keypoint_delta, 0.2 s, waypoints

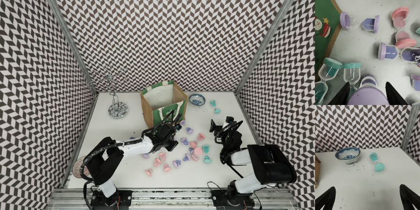R 370 761 490, 4 15 99, 100 3 -5, 92. L 80 814 396, 46 78 42, 65 2 -76, 56. Camera 883, -1 77 63, 100 1 0

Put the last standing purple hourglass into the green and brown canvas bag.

L500508502507499488505502498
